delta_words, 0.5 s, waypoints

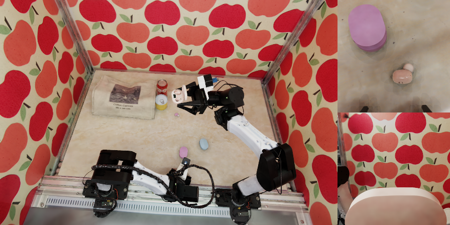R 52 572 429, -98 -17 -12, -12 -1 99, 59. L 83 953 265, 27 72 64, 91 2 -41, 48. Camera 974, 2 84 54, 100 -2 0

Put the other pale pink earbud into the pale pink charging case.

R near 1 tipaway 0 close 14 L right 11 up 21 away 3 tipaway 2 ccw 1 tipright 6 open 1
